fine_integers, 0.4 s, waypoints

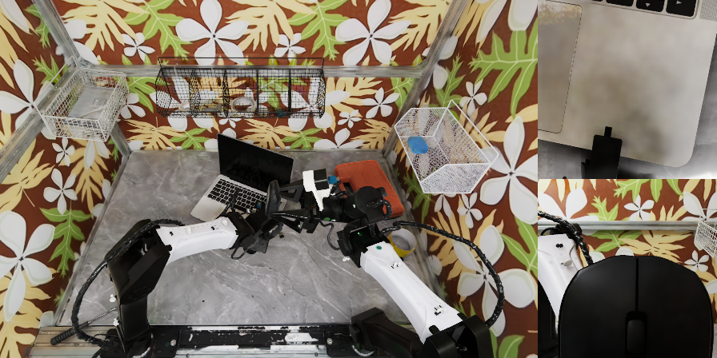R 213 -61 384, 4 99 13, 100 -4 0, 56. L 290 2 53, 41 -5 -91, -25 -97 -6, 64. Camera -119 -42 885, 62 -1 -78, -1 -100 0
21278,-6117,38429,-11401,-10913,-12972,5635,29025,171,5318,-30395,4113,-6622,6387

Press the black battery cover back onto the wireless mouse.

21278,-6116,38427,-11399,-10916,-12974,1508,27810,1244,5197,-31166,7086,-4163,6386
